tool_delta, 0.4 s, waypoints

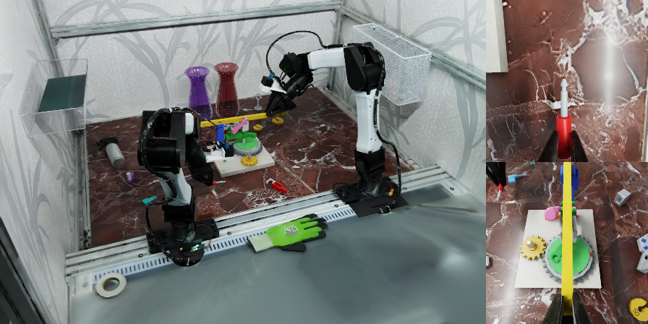R 89 708 1246, -70 66 -27, -35 1 94, 10. L -110 801 976, 32 94 12, 31 1 -95, 12. Camera 861, 0 60 80, 100 0 0

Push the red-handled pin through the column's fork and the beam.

R500500500500500500490 L538449472518496459488
